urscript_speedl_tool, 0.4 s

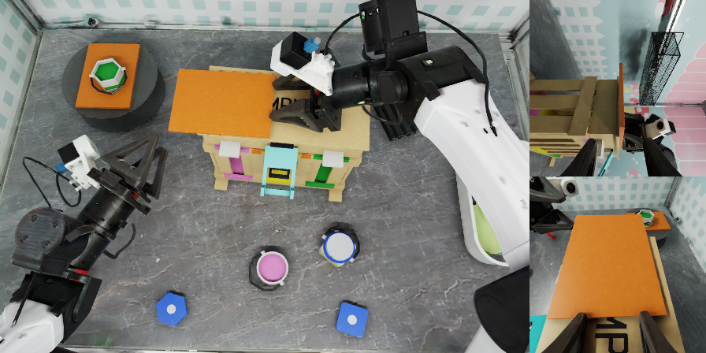R 21 499 299, -86 50 11, 11 -2 99, 50. L -168 511 224, 52 1 85, 0 -100 1, 41. Camera 729, -1 94 33, 100 1 0

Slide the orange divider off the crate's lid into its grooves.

speedl(in_tool([0.000, 0.000, 0.000, 0.00, 0.00, 0.00]), a=5) # right
rq_move(112) # right
speedl(in_tool([-0.015, 0.006, 0.094, -0.03, 0.08, 0.00]), a=5) # left
rq_move(138) # left
